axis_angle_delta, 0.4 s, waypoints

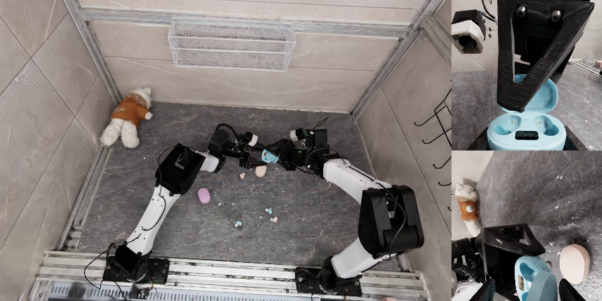R 406 -131 128, 45 67 -59, -17 -59 -79, 59. L 406 -106 101, -20 -98 5, -98 20 -1, 59. Camera -84 40 869, 55 1 -83, 5 -100 3

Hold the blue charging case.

right position: 0.0 -0.3 0.6; rotation: 0.03 -0.97 0.25 1.3; gripper: 6.0
left position: 0.6 0.5 -0.4; rotation: 0.32 0.86 0.39 2.8; gripper: 4.9
